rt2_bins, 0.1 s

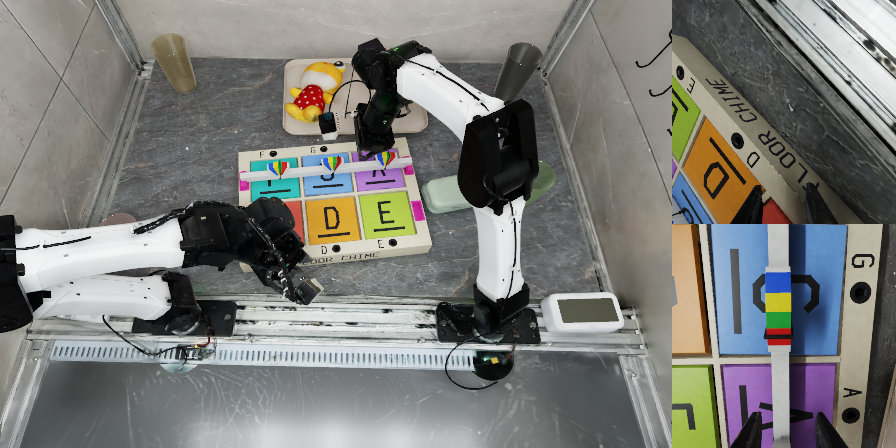R 354 -50 120, -3 25 -97, 99 13 1, 33. L 93 69 99, 15 -52 -84, -63 61 -49, 23. Camera -197 -1 840, 45 1 -89, 2 -100 1

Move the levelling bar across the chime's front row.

0 127 128 128 128 128 128 161 128 128 128 128 128 128 189
